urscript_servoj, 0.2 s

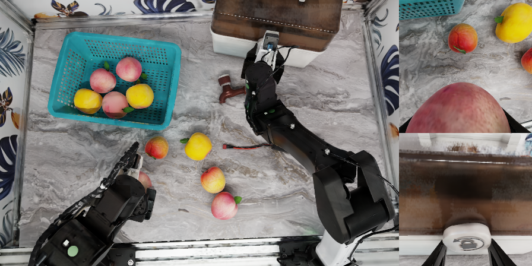R joints 22 123 74 30 36 9, 564 -185 130, 92 -26 -27, -26 -96 5, 49. L joints -40 64 50 -54 -10 -22, 206 169 142, 38 -10 -92, -27 -96 0, 76. Camera 218 -2 787, 18 1 -98, -4 -100 -2
servoj([0.3872, 2.1432, 1.2897, 0.5238, 0.6322, 0.1533]) # right
rq_move(122) # right
servoj([-0.6972, 1.1167, 0.8771, -0.9496, -0.1689, -0.3828]) # left
rq_move(47) # left

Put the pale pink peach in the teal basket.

servoj([0.2638, 2.0381, 1.1506, 0.5561, 0.6199, 0.1322]) # right
rq_move(238) # right
rq_move(158) # left
